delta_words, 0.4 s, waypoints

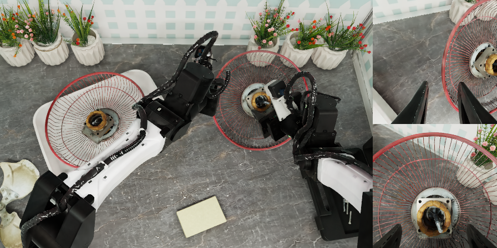R 229 764 423, -38 49 79, 84 -18 52, 80. L 66 711 443, 36 60 71, 92 -12 -37, 33. Camera 867, 2 90 43, 100 -2 0

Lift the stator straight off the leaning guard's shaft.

R left 4 up 8 away 6 tipaway 2 open 1 L right 0 open 1
